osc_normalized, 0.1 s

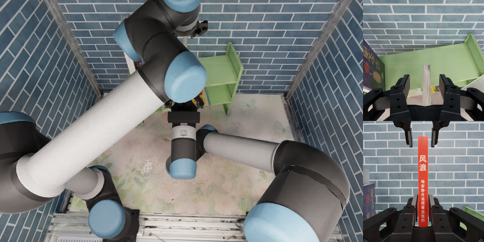R 377 38 476, 98 0 20, 0 -100 0, 13. L 482 41 601, 65 0 -76, 0 -100 0, 42. Camera -113 29 1000, 55 3 -83, 2 -100 -2

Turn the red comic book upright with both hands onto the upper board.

[0.000, 0.000, 0.000, 0.000, 0.000, 0.000, 1.00, -0.003, -0.001, 0.004, 0.000, 0.000, 0.000, 0.00]
